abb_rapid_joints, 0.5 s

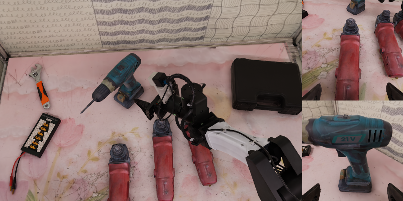R joints 31 129 82 33 -22 -5, 495 73 132, 57 79 -24, 81 -59 -1, 93. L joints -96 71 36 -65 -59 -108, 127 146 121, 84 -1 -54, 6 -99 10, 89. Camera 59 60 899, 46 0 -89, 0 -100 0
T_ROB_R: MoveAbsJ [31.3,128.7,81.6,33.0,-22.1,-5.3], vmax, fine, tool0;
T_ROB_R: g_MoveTo 93.4;
T_ROB_L: MoveAbsJ [-95.7,71.3,36.4,-64.5,-58.6,-108.3], vmax, fine, tool0;
T_ROB_L: g_MoveTo 88.9;

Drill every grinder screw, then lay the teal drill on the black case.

T_ROB_R: MoveAbsJ [32.2,131.3,84.4,33.7,-20.8,-5.2], vmax, fine, tool0;
T_ROB_L: MoveAbsJ [-97.8,73.2,37.5,-69.5,-59.5,-112.9], vmax, fine, tool0;
